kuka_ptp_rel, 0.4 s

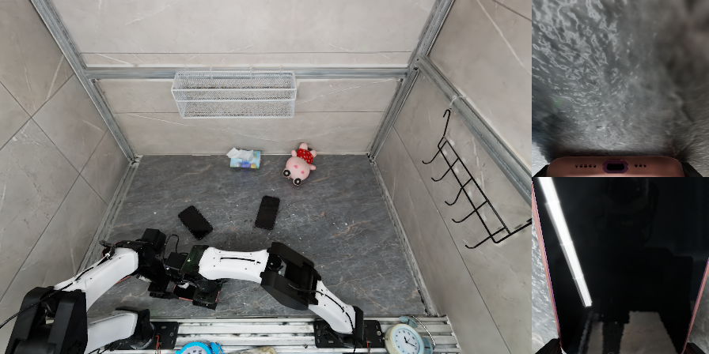R joints 75 129 102 -65 0 -5, 117 106 25, -1 -2 -100, 98 -20 -1, 71. L joints -7 70 29 -50 22 -85, 142 226 17, -8 -37 -93, 98 -19 -1, 76. Camera -117 -57 888, 64 -1 -77, -1 -100 0

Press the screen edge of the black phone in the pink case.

R: GRIP(65.8)
L: PTP_REL {A1 0.00, A2 0.00, A3 0.00, A4 -0.08, A5 -0.01, A6 0.00}
L: GRIP(69.2)
